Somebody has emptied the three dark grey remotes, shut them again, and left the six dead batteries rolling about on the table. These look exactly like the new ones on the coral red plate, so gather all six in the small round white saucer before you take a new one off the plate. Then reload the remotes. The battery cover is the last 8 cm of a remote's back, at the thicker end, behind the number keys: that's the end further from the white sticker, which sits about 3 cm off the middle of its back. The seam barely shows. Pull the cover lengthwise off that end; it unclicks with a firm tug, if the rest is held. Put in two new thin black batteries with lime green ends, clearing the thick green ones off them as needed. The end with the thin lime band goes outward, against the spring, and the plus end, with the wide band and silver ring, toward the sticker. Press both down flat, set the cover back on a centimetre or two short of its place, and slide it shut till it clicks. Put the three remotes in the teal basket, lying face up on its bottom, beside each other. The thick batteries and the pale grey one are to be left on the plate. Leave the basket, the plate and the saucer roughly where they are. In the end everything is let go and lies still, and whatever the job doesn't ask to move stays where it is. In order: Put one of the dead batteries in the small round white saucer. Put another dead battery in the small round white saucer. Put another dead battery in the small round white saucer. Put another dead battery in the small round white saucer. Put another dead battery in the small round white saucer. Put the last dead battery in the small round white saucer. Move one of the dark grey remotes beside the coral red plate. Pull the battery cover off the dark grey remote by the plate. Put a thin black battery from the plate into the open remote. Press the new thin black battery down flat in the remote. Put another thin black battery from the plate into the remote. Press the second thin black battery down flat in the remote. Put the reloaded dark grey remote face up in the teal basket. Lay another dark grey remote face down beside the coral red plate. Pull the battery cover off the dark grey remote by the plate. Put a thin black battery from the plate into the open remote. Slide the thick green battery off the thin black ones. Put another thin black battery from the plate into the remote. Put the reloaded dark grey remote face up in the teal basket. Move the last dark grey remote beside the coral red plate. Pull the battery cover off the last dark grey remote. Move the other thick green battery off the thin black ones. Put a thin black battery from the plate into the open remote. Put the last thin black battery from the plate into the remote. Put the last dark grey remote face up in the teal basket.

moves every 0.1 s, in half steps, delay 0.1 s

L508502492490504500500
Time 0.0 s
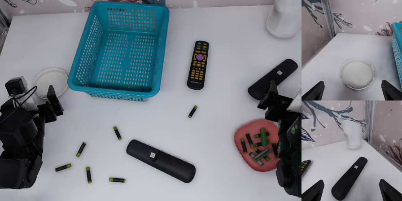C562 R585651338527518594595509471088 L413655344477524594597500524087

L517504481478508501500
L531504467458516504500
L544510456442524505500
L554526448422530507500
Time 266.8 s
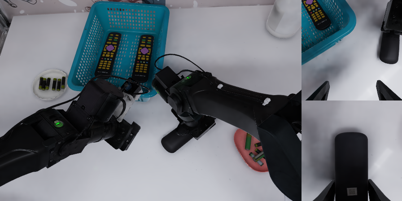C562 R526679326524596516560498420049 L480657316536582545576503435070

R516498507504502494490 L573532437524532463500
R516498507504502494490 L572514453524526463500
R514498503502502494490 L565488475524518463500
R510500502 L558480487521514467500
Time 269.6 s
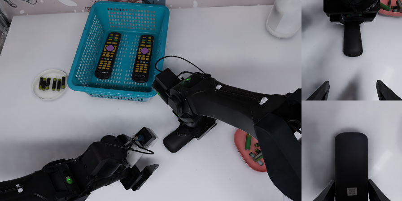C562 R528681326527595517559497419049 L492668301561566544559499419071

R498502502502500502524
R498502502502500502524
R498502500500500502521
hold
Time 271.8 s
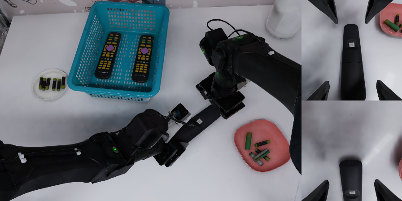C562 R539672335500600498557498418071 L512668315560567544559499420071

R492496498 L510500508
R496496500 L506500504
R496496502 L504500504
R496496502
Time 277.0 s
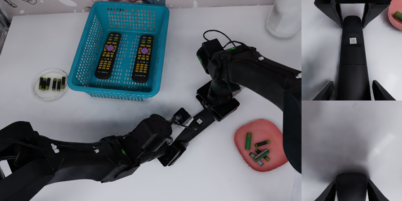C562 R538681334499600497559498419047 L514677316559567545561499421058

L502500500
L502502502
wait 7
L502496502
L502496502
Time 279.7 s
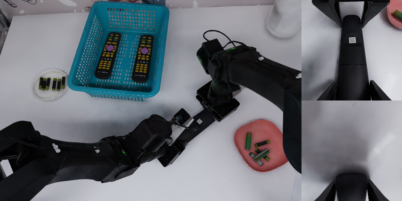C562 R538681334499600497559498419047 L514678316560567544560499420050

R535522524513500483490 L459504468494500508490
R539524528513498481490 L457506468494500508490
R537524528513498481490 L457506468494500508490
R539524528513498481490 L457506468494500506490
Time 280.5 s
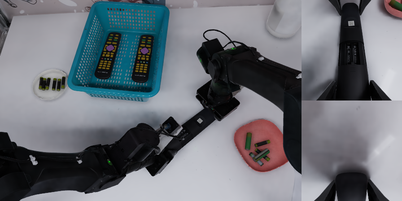C562 R538681335500600498561499421047 L506677310558569543560498420050

R537510522502502494490 L477500485500500500490
R535498520496502502490 L479494485502500498490
R529500519 L483494489
R516506509494502502490 L488494491
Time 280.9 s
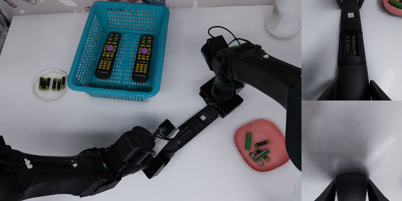C562 R542679338500600500560500420047 L504677308559568543560498420050

R504516496492500502490 L490496492
R502520490490498500490 L492492494
R502520492492498500490 L494492494
R502520494494500500490 L494492494
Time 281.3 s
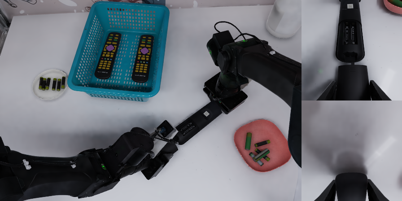C562 R543678339499600500559500419047 L504678308559568543560498420050

R502516496 L494492496
R500510498 L496494498
R500506498
hold
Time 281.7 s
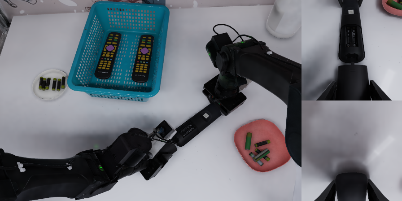C562 R543680338499600497560498420047 L503676307560568543560498420050

hold
hold
hold
hold
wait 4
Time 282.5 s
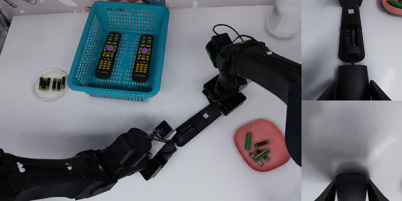C562 R543681338499600498560499420047 L503677307559568543560498420050

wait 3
R500496502
R500494502
R500494502500500500525
R500494502500500500525
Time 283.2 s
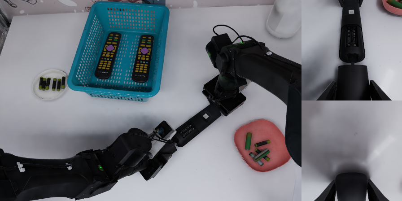C562 R543681338499600497560499420047 L503677307559568543560498420050

R500494502500500500522
R500492502
R500494502
R498494502
R498470502
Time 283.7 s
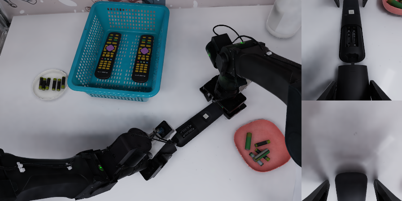C562 R543681338499600497560498420070 L503677307559568543560498420050

R500448504
R517428475
R534416444500502500500
R560424399500504500500 L498480498
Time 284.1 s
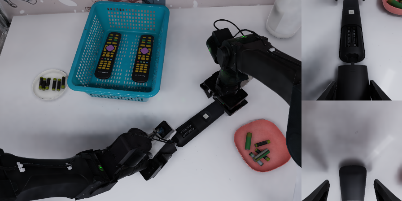C562 R544675338499600497559498420070 L503677307559568543560498420050

R578440372500508500500 L494460494
R588464358498508500464 L464446494500492500490
R584476362500506500464 L434444493500486500490
R573484381502504500481 L394466493498478504490
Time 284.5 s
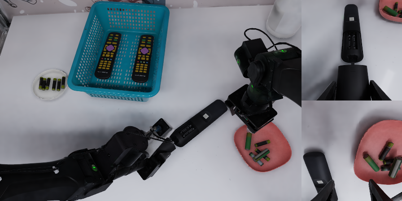C562 R556666318499600497555498417044 L501669306560566545561498421050

R563488395502502500500 L365490490494474506490
R539510432 L370506494492472508508
R522534459 L388508493492474508500
R507546482 L424510493492482506500
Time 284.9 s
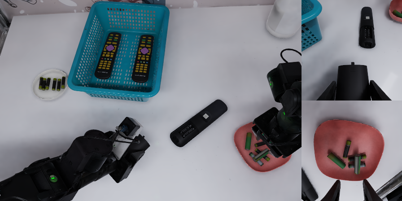C562 R565665302499600497552498415035 L483663305555565553570499429050

R504544498 L442512495492486506500
R502528508506498502500 L464518496492490506500
R502518510 L478516497492494506500
R502512508 L488514499494496504500
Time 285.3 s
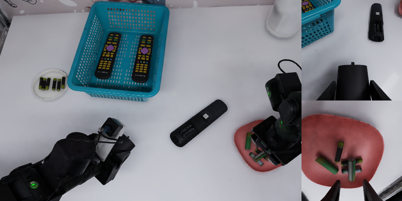C562 R566670300498600496553498415035 L475663304551566555574499433050

R502510504 L492510502496496502500
R502510500 L494506502
R502508498 L494506502
R502504500 L494506502
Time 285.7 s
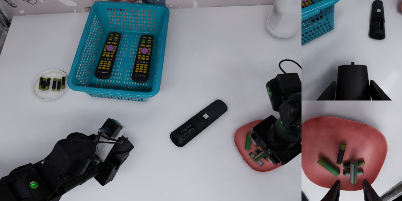C562 R566671301498600498553499415035 L474664304550567555575499433050

L496506502
L498504502
hold
hold
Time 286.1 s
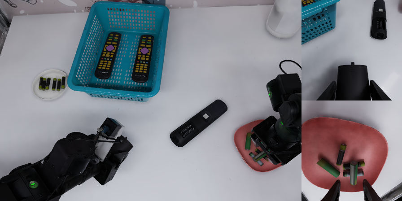C562 R566671301498600498554500416035 L473664304549567555575499434050

hold
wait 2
R504508500500502500492
R508516500500502498492
R506514500500502500495
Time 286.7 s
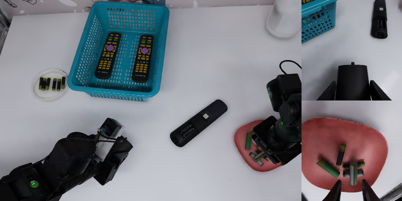C562 R566672301498600498553499415029 L473664304549568555575499434050

R504514504
R502512506
R500516506
R500518504
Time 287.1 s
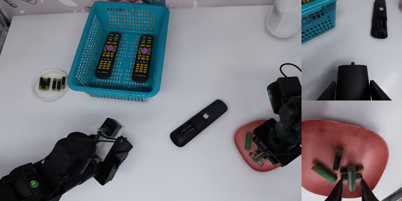C562 R567674301498600497553499415027 L473664304549568555575499434050

R500518506
R500514506
R500508506
R500504506
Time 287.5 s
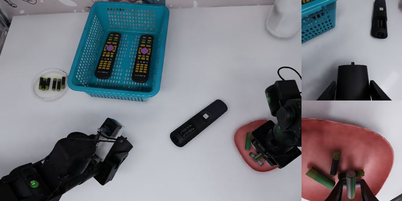C562 R567677301498600497553498415027 L473664304549568555575499434050

R500500504
hold
R500500502500500500473
R500500502500500500473
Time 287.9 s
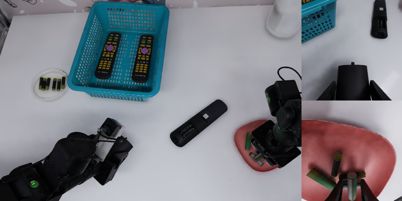C562 R567677301498600498553499415020 L473664304549568555575499434050

R500500502500500500488
R500500502500500500488
R500500502500500500488
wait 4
R500488502
R500474502
R502462508500512498490
R505452516500522498490
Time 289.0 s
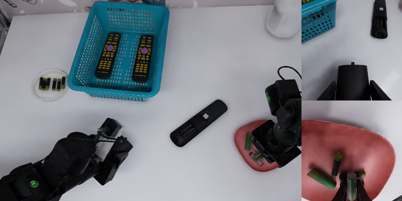C562 R567676301498600497553499415014 L473664304549568555575499434050

R511462532500554500490
R518476543498584500490
R522490551496606500490
R520494555498616500490
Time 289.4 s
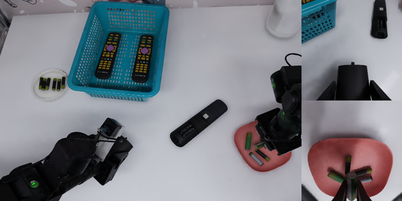C562 R569672308498600499531500405014 L473664304549568555575499434050

R516494549500608500490
R512498542500598500490
R507512524500568500490
R505524514500542500490
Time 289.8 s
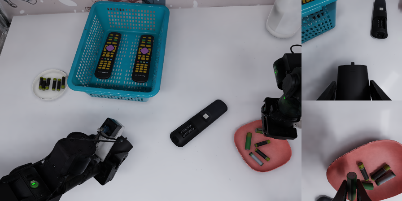C562 R572673317497600499483498401014 L473664304549568555575499434050

R502526508500524500490
R500528504500514498490
R500526498500510498490
R500524496500506500490
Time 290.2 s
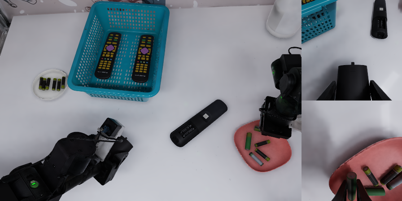C562 R572677319497600499471498404014 L473664304549568555575499434050

R500514496
R500508498
R500504496
R500502494
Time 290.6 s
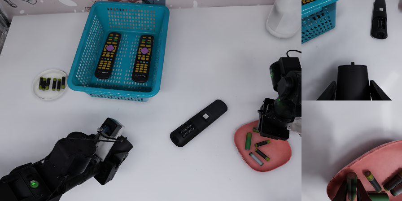C562 R572679319497600500471499404014 L473664305549568555575499434050

R500502492
R500502490
R500502492
R500500494
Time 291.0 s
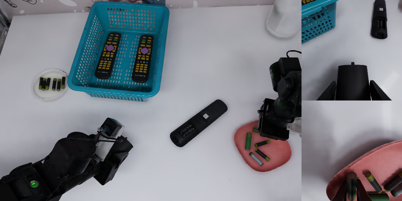C562 R572679319497600500470499405014 L473664305549568555575499434050

R500500494
R500500494
R500500496
R500500496
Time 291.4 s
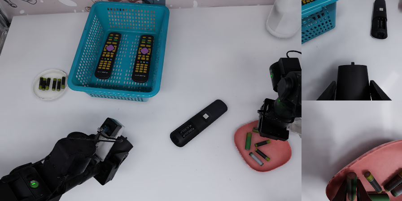C562 R572680319497600500469499405014 L473664305549568555575499434050

R500500496
R500500496
R500500496
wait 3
R500500498500500498514
R500498498500500498507
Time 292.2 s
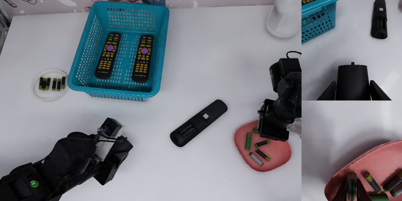C562 R572680319497600499469498405014 L473664305549568555575499434050

R500482500500500498505
R502462506
R500440508504496498500
R500418510506490498500
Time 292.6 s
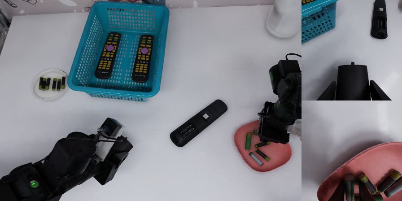C562 R572679316497600496469495405021 L473664305549568555575499434050

R496418498508456500500
R489428480506422500500
R487446469502404500500
R483460469502398500500
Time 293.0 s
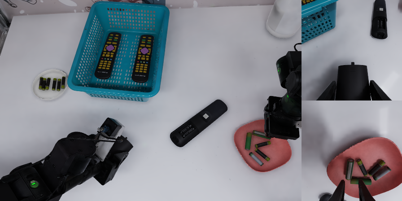C562 R572669315497600498486498401021 L473664305549568555575499434050

R487494477500422498514
R491522484500448498514
R494534496502470498508
R497532512508482500500
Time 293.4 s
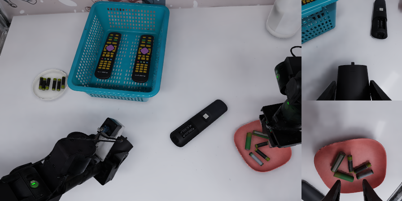C562 R570669308497600494520495402034 L473664305549568555575499434050

R497518524510488500500
R497508528510490500500
R497502526510492500500
R497500522508492500500
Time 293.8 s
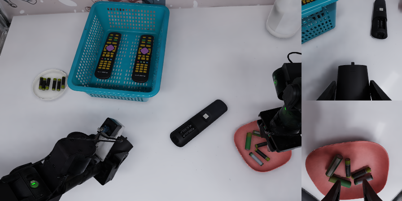C562 R570672308497600495523496403034 L473664305549568555575499434050

R497500520506494500500
R497500518506494498500
R497500516506494498500
R499498514504496500500
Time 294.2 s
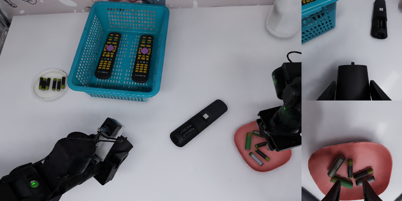C562 R570672309497600496525497403034 L473664305549568555575499434050

R500498510
R502498508
R502496508
R502494506
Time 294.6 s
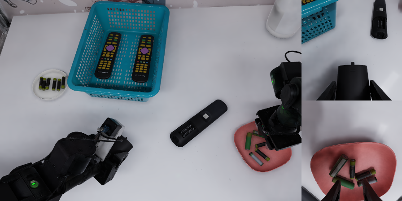C562 R569672310498600497527498404034 L473664305549568555575499434050

R502496502
hold
hold
R500512496500504500484
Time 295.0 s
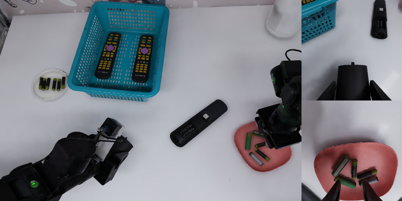C562 R569672310498600498527498404034 L473664305549568555575499434050

R500524494500506500484
R500532492500508500491
R499530488498508500500
R499528488498508500500
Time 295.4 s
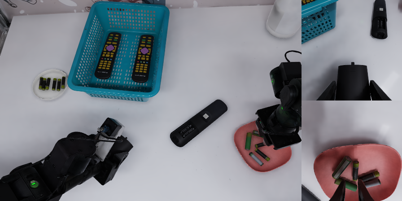C562 R569674311498600499526500403019 L473664305549568555575499434050

R500526492498506500500
R500530490498506500500
R502532490496504500500
R501530488
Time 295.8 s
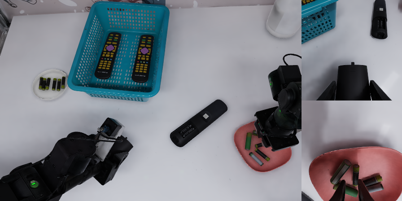C562 R569676311497600499525500403019 L473664305549568555575499434050

R500526490
R499520488
R499518488
R499518486
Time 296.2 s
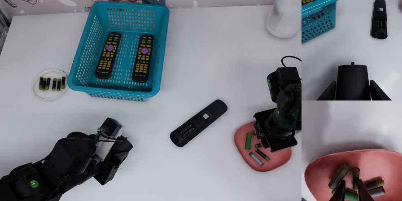C562 R569678311498600499525500403019 L473664305549568555575499434050

R499518486
R499518486
R499518486496504500500
R499518486
R500514490
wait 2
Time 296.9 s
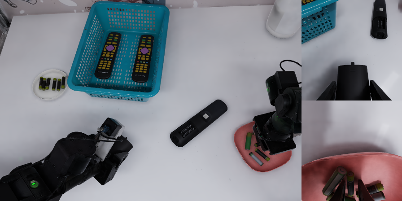C562 R569680310498600498524499403019 L473664305549568555575499434050

R498498498500502500482
R498498498500502500482
R500498498498500500492
R500498498498500500492
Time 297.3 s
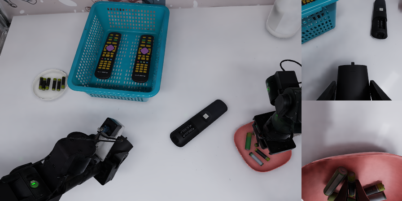C562 R569680310498600499523499403010 L473664305549568555575499434050

R500498498498500500492
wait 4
R500484498
R500468498
R500448500
R500432506
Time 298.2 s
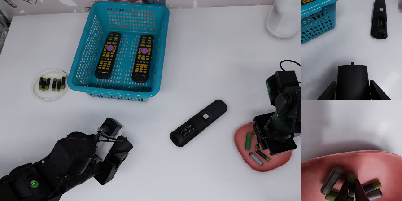C562 R570679309498600496523496403010 L473664305549568555575499434050

R472420511504494502492
R445412514504488506492
R399430520500478510492
R367452522497470516492
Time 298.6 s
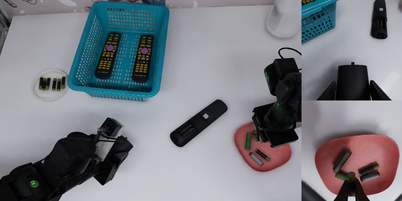C562 R565670311497600496527497404010 L473664305549568555575499434050

R347472521493468518492
R343484521489470521492
R345482523491470520492
R347478525493472520492
